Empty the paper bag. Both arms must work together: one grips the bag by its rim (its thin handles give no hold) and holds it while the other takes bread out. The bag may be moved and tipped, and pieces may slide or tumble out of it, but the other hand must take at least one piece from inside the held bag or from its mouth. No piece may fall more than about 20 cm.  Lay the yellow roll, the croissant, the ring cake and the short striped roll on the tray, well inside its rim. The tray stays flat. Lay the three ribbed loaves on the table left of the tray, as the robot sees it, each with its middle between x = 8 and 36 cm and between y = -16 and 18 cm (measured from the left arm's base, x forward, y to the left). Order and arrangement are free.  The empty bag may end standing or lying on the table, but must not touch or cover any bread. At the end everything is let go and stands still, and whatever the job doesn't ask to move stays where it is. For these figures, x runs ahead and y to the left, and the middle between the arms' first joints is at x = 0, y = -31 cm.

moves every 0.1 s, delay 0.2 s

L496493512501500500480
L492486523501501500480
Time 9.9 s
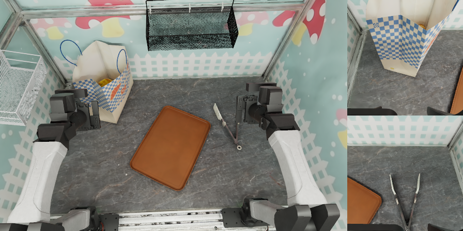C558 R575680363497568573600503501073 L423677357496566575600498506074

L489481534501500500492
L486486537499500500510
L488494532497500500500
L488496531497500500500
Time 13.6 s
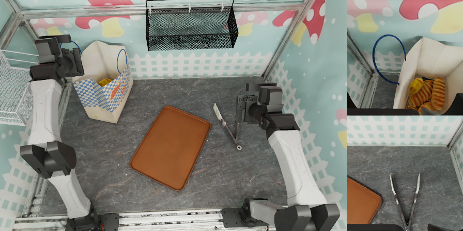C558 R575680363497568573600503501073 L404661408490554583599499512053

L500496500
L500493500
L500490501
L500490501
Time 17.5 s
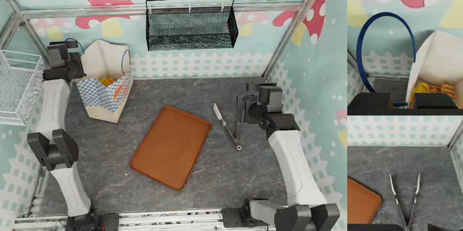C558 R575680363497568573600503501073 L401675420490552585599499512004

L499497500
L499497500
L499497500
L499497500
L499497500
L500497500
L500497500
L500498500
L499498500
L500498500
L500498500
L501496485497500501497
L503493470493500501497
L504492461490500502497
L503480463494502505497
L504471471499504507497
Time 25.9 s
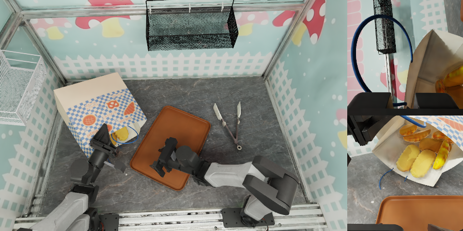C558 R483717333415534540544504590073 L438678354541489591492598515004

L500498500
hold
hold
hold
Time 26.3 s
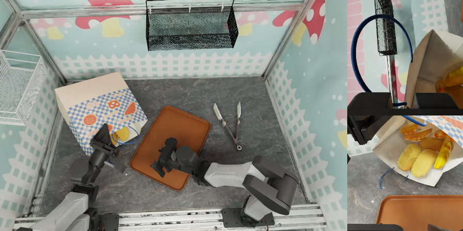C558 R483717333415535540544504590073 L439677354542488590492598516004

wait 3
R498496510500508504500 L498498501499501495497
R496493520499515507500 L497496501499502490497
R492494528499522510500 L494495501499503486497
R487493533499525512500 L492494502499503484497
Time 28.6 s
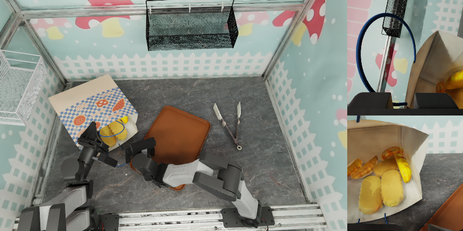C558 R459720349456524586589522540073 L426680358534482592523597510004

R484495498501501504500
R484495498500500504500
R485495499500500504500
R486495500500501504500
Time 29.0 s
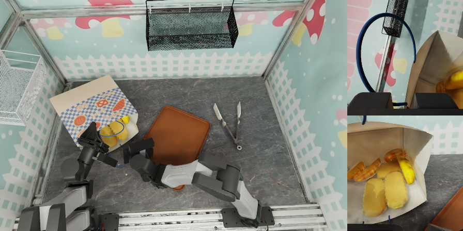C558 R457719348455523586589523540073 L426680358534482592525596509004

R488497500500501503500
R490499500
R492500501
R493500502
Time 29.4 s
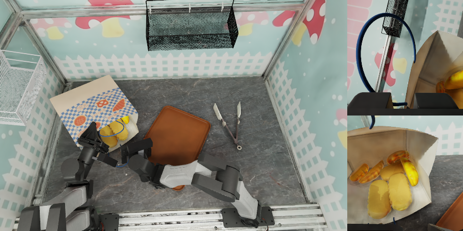C558 R455718348454522586588524541073 L426680358534482592525596509004

R493500502
R494500501
R497500501
R498499500
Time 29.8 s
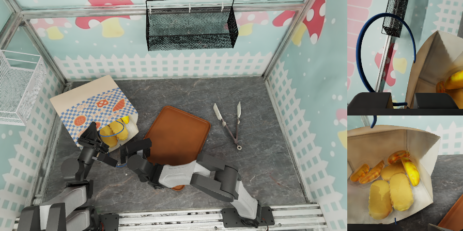C558 R454718348455522586588525540073 L426680358534482592525596509004

hold
hold
hold
hold
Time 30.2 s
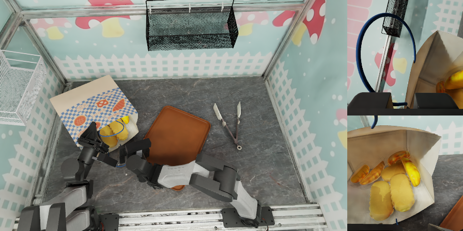C558 R453718348455521587588526539073 L426680358534482592525596509004

hold
R494495504507495498500
R487490508514490496500
R485492512517488495500
R485492514517487495500
R487492516516488496500
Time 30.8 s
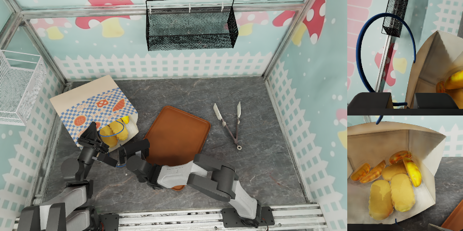C558 R452720349452518586587518545073 L426680358534482592525596509004

R489492520515489496500
R494498522512493497500
R498504521508496498500
R499502515506497499500
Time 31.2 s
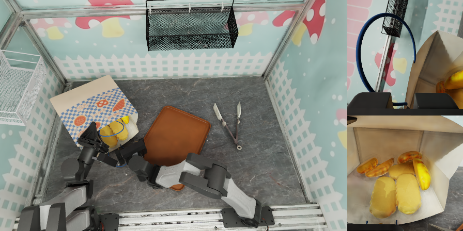C558 R449723353446513583584506554073 L426680358534482592525596509004

R499497510504497501500
R493495513503496500500
R487496518502495500500
R484499525502496499500
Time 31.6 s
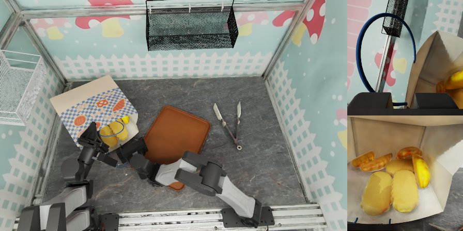C558 R450727355445514583584503555073 L426680358534482592525596509004

R487504528501497497500
R494508520500497495500
R496508517500497496500
R496506516500498496500
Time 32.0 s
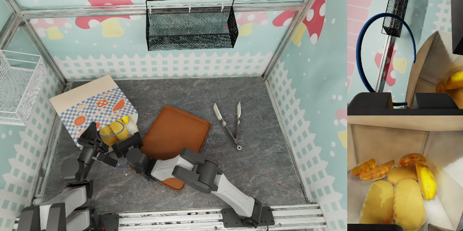C558 R443726362444511582583505556073 L426680358534482592525596509004

R495504517501498497500
R497504516501498497500
R500504514501499497500
R500503514501499498500
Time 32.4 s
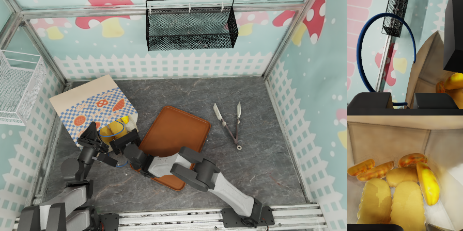C558 R441726365444511582583505556073 L426680358534482593524596510004

R500502513
R500501513502499499500
R500501513
R501502511
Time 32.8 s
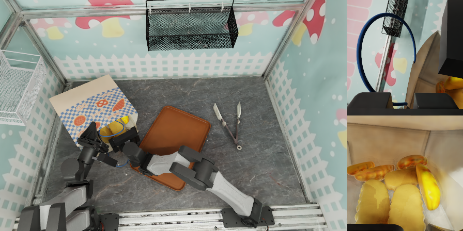C558 R440725368444510583583505555073 L426680358534482593524596510004

R501502509
R502502507501498498500
R502503506501498498500
R503503506501498497500
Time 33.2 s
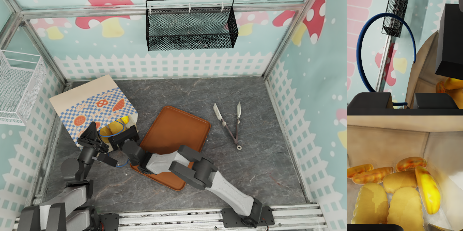C558 R439725369445509583583506555073 L426680358534482593524596510004

R503503506501498497500
R503503506501499498495
R502503504500499498495
R500502501500499499495
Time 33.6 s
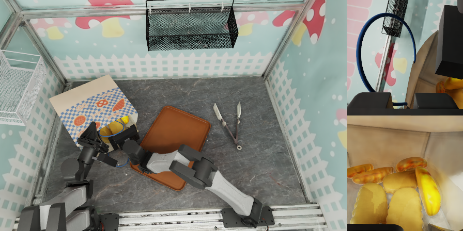C558 R439725371444509582583504556070 L426680358534482593524596510004

R500500499500500500495
R500499499500500500495
R500500500500501500495
R500500500500501500495
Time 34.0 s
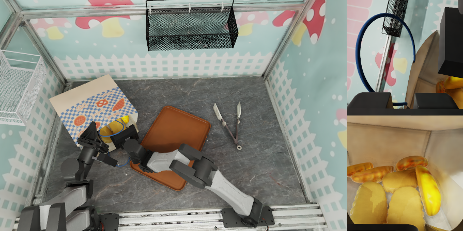C558 R439726371443510582582504557059 L426680358534482592524596510004

R500500500500500500495
R500500499500500500495
R500500499500500500495
R500500499500500500495
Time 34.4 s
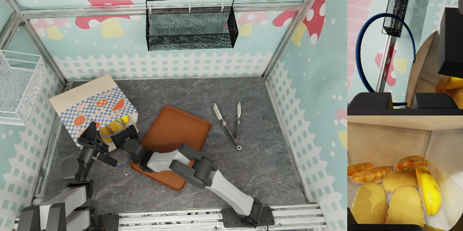C558 R439726371443510582582503557054 L426680358534482592524596510004

R500500499500500500495
R500500499500500500495
R507486492501502503495
R514473485502503505507
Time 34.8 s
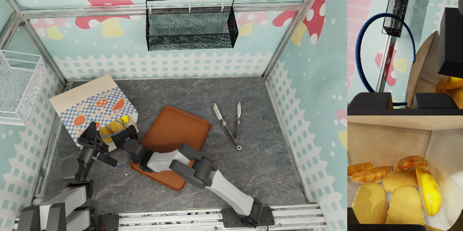C558 R439726371443510582582503557052 L426680358534482592524596510004

R523473473502504505500
R527470466502504505500
R525469463502504506500 L499497499
R525470463502503507500 L499497499
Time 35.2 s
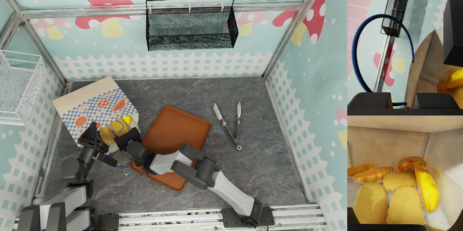C558 R445726365444511582583502556052 L426681358534483592526596508004

R527469464502504507500 L499497499
R527468466502504508500 L499497499
R519466464502500509500 L499498499
R512466460502495509500 L499498499
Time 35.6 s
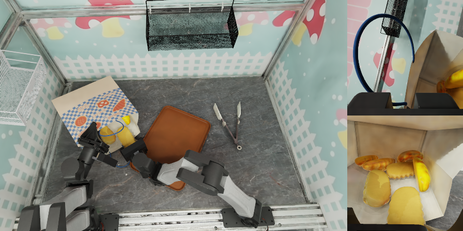C558 R454727353445515582583498556052 L426681358534483592525596508004

R507467456502491510500
R503468466502492510500
R497470464501487509500 L499502500
R492472461500481508500 L499502500
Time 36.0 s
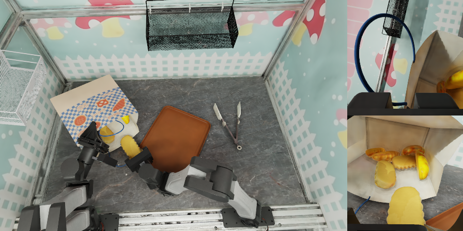C558 R459726341440517578579497561052 L426680358534482592524596510004

R488474459499476506500
R482476458498473506500
R479479461498472505500
R480485462498471502500
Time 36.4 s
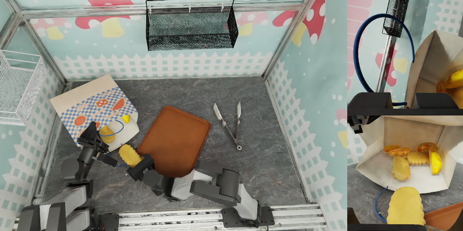C558 R458726331428519566567498574052 L426680358534482592524596510004

R482490463498471500500
R483494465497471498500
R484495467496472497500
R484495470496473496500
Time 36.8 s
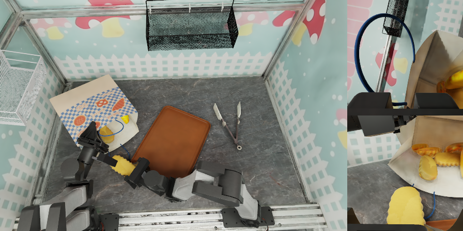C558 R452728321413524544545501589052 L426680358533482592524596510004

R482491476497474497500
R481493476497473496500
R477485487500479501500
R472475499502485507500
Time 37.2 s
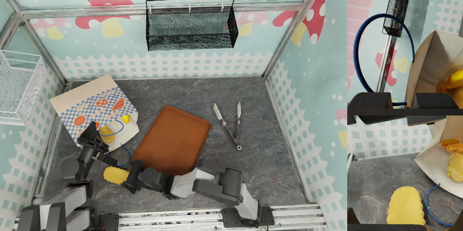C558 R448729314407530521523503597052 L426680358533482592524596510004

R479485503502492506500
R489498503501495503500
R498508500
R500508500499498500500
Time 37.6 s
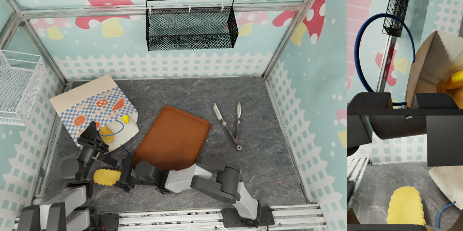C558 R441725313404527511512502599052 L426680358533482592524596510004

R499503502
R498499502500499502500
R498502503
R499503503500500501500
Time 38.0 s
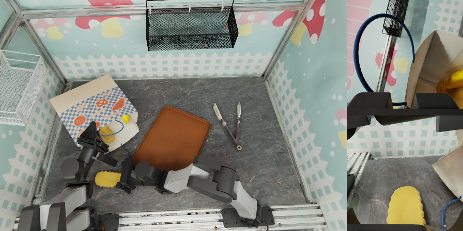C558 R442730313405530509511503599052 L426680358533482592524596510004

R499503502
R500503502
R500503502
R500503502
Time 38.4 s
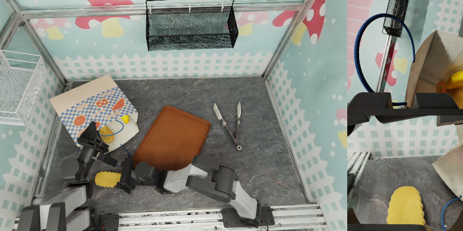C558 R441730313405529509511503599052 L426680358533482592524596510004

R501503502
R501502502
R501502502
R501502502
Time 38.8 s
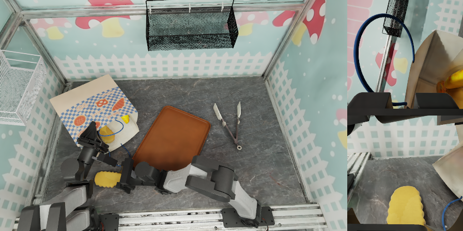C558 R441730313405529509511503599052 L426680358533482592524596510004

R501502502
R501502501
R501502501
hold
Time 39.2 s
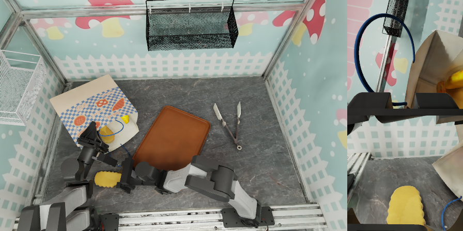C558 R441731313404528509510503599052 L426680358533482592524596510004

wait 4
R501501500499500499523
R501501500500500499523
R500500499500500499514
R499496498
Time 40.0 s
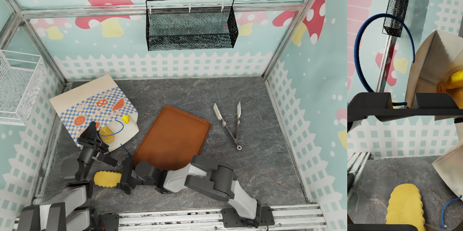C558 R441732313405530509511504599076 L426680358533482592524596510004

R498493499
R498492499
R498493499
R510486496499499499500
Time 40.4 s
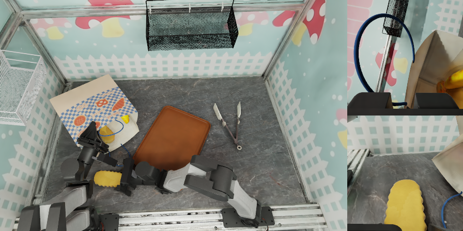C558 R442733313405531509511504599075 L426680358533482592525596510004

R522480493498499496500
R536476493498499494500 L506498500502501505496
R543472497498500494500 L511495500504501510496
R544477501498501494500 L514493500506501514496
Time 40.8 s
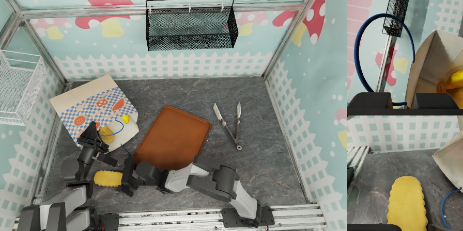C558 R447731312407535509511505599075 L426680358533482592524596510004

R546488505497501492500 L517493500506502515496
R549497506496501489500 L517493501506502514496
R551502506495501488500 L518494501506503514496
R538502502496500491500 L513495502505501511496
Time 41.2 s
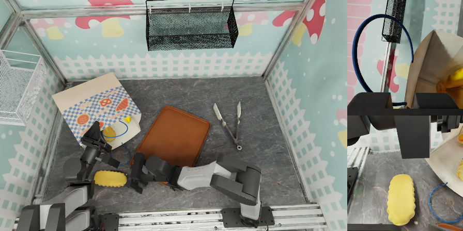C558 R459723315409540511514505599075 L431678357539482590514598513004

R536498504497500491500 L514494502505503510496
R537496507497500491500 L517491501506504509496
R543492512496500490500 L521489500507506510496
R544488518497501490500 L518490506507506509496
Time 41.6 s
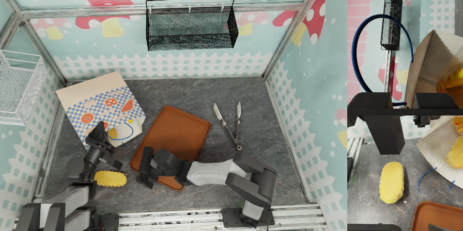C558 R470723319414549512518507598075 L435678357544483588507599516004

R543488517497501490500 L512492512506505509496
R539487516497500490500 L509492517505505508496
R535481519498500492500 L509494517504507508496
R533476521499500493500 L509496517503509508496
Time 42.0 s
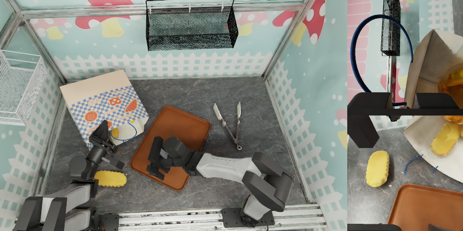C558 R484721327420559515524507597075 L438678359548483586502598518005

R532475521499500494500 L508498517502510508496
R534477519499500493500 L508499510502512509496
R536480518498500492500 L507499503502514509495
R536481516498501492500 L506499498502515509495
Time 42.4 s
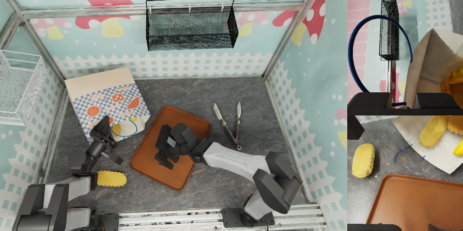C558 R494715337426565518528506596075 L439678364554484583499598519005

R528476521501502497500 L503498498503515509495
R519471525503503501500 L500498499503514509495
R511470524505503503500 L499497500503512508495
R504475516505501504500 L491497501503508508495
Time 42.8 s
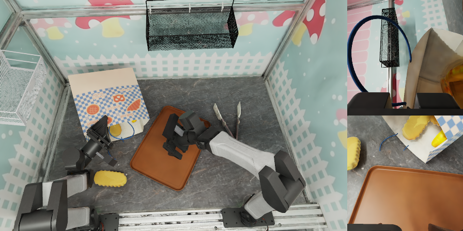C558 R504711345432570521534505594075 L437678363563487577496598520005

R500484506503499503500 L484497504503504508495
R499490500 L487495501504503508495
R499490500 L495493498505505508495
R498489500502499503500 L504491493506507508495
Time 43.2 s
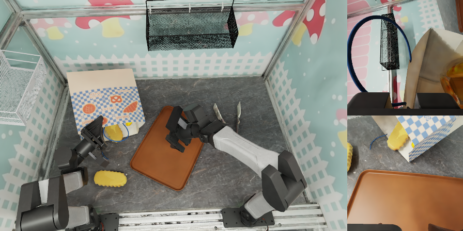C558 R505708350431569524536503593075 L431677362565489575492597521005

R498489501502499503500 L507488490507509508495
R498489502502500503500 L506486488508508509495
R498490502502500502500 L506484486509508509496
R499491502 L507483484510508509496
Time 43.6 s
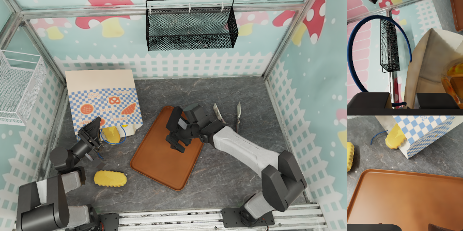C558 R505707349431569523535504594075 L431677360569490572489597523005

R499494501 L507485484509508509496
L506487484509508509496
L504487484509507510496
R500502500 L502489486509504509496
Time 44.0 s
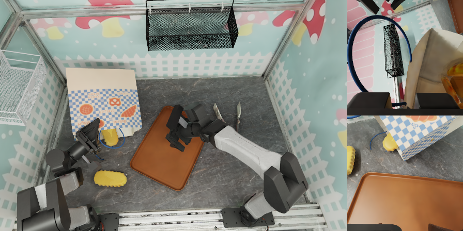C558 R504705350430567524535503594075 L432674357573491567486595529005

R500502500 L500491488508502509496
R500502500 L503493488507502508496
R500502500 L505495488506502508496
L507497487505503507496
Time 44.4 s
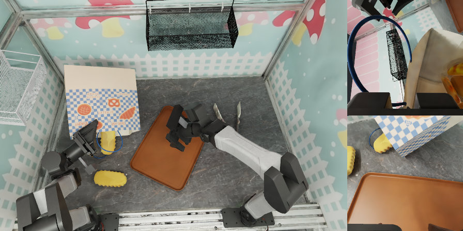C558 R504705350430567524535503594075 L432671354575491566480591536005

R500502500 L508498487504503507496
L508500488504503506496
L508500488503503506497
L506504491500502504497
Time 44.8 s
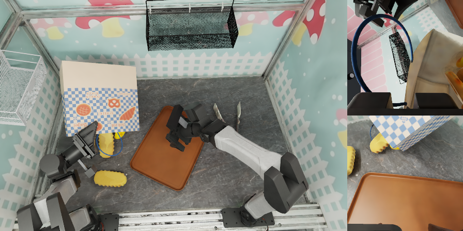C558 R504705350430567524535503594075 L434667350576491564474586544003

L504507493497501503497
L502506499495500501497
L501504506494500499497
L500502512493501498497
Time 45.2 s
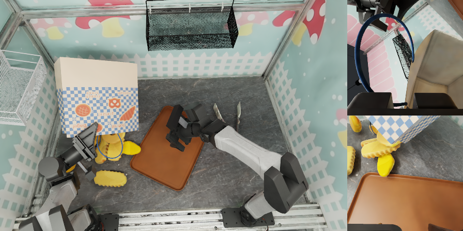C558 R504705350430567524535503594075 L435663347577491563468580550003

L499497516493501498497
L499495516494500498497
L499496514494500498497
L499499512494500498497
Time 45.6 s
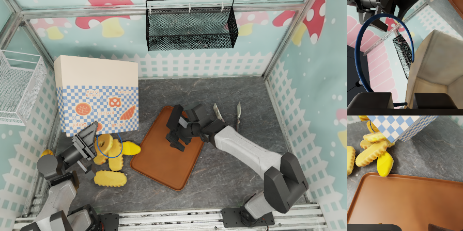C558 R504705350430567524535503594075 L436661348577491563468580551003

L499498511495500498497
L499495511497500499497
L499495511497501499497
L499495511497501499497
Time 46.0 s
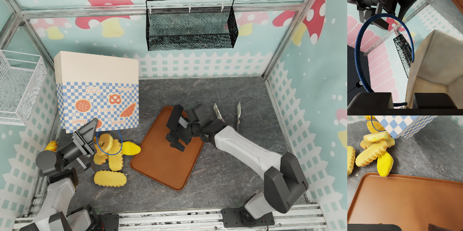C558 R504705350430567524535503594075 L436659349578492562468580551003

L499499510496500498497
L500501508495500498497
L499502508495500498497
L499502508495500498497
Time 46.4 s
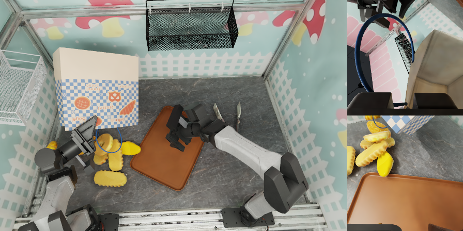C558 R504705350430567524535503594075 L436657350578491562468579552003

L498502507495500498497
L498502507495500498497
L498503507495500498497
L499505506496500498497
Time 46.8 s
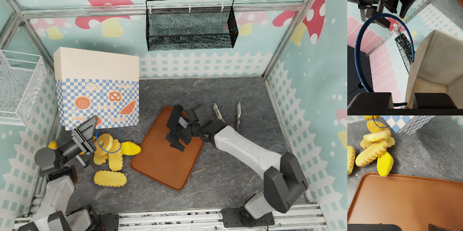C558 R504705350430567524535503594075 L436657351578491562468579552003

L499505504496500499497
L499504502
hold
hold
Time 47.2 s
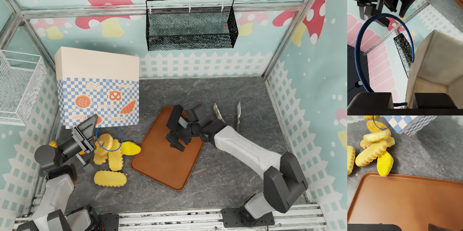C558 R504705350430567524535503594075 L436658352578493562469582548003

L500497498
L500497498
L500497498
L501497498
L501497498
L501498499
hold
